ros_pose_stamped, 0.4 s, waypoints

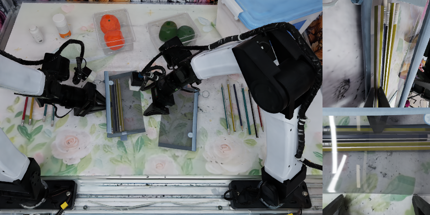R 287 28 14, -9 69 -72, 99 14 0, 90. L 269 146 15, 12 -78 -62, 9 -61 79, 6. Camera -119 -8 704, 48 -2 -88, 0 -100 2
right_pose: {position: {x: 0.2866, y: 0.0282, z: 0.0142}, orientation: {x: -0.609, y: -0.699, z: -0.246, w: 0.283}}
right_gripper: {position: 0.0896}
left_pose: {position: {x: 0.2690, y: 0.1458, z: 0.0153}, orientation: {x: 0.896, y: 0.066, z: 0.035, w: 0.437}}
left_gripper: {position: 0.0060}

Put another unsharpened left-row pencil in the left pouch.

right_pose: {position: {x: 0.2867, y: 0.0282, z: 0.0142}, orientation: {x: -0.609, y: -0.699, z: -0.247, w: 0.283}}
left_pose: {position: {x: 0.2721, y: 0.1467, z: 0.0167}, orientation: {x: 0.898, y: 0.061, z: 0.043, w: 0.434}}
left_gripper: {position: 0.0000}
